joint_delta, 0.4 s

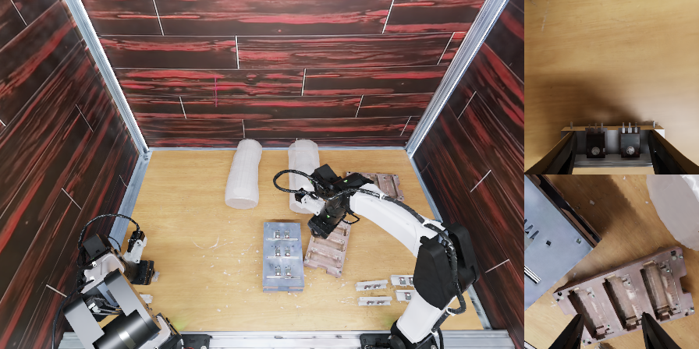R joints 30 100 82 -63 -4 -18, 302 -118 118, 10 13 -99, 74 -67 -1, 51. L joints 43 77 34 -34 14 44, 202 435 24, 33 -2 -94, -6 -100 1, 61. Camera -111 57 890, 63 0 -78, 0 -100 -1

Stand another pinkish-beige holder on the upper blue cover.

R377489387605420157501 L500500500500500500501
